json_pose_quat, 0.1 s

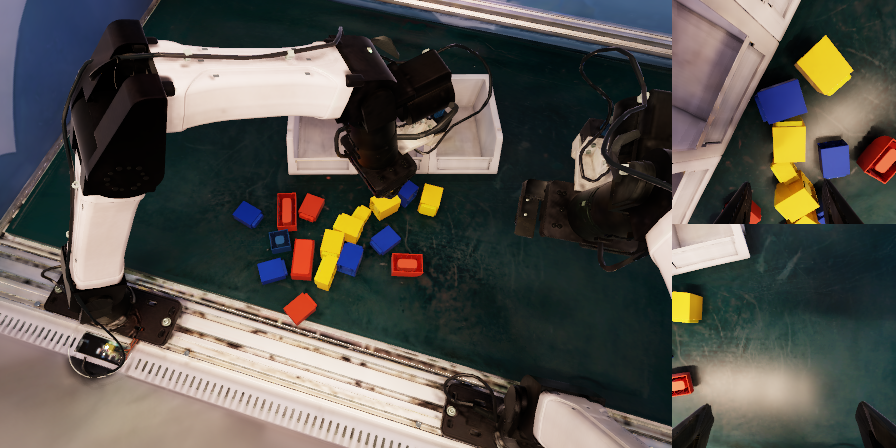R 246 -284 162, 34 4 -94, 8 -100 -1, 97. L 289 -40 94, 13 -14 -98, -69 -73 2, 48. Camera -87 -78 699, 42 13 -90, 28 -96 -1
{"right": {"position": [0.246, -0.284, 0.162], "rotation": [0.012, -0.984, -0.038, -0.172], "gripper": 0.097}, "left": {"position": [0.289, -0.040, 0.094], "rotation": [0.043, 0.925, -0.366, 0.087], "gripper": 0.048}}

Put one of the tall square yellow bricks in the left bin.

{"right": {"position": [0.246, -0.294, 0.154], "rotation": [0.008, -0.985, -0.015, -0.172]}, "left": {"position": [0.290, -0.040, 0.084], "rotation": [0.031, 0.930, -0.359, 0.079], "gripper": 0.047}}
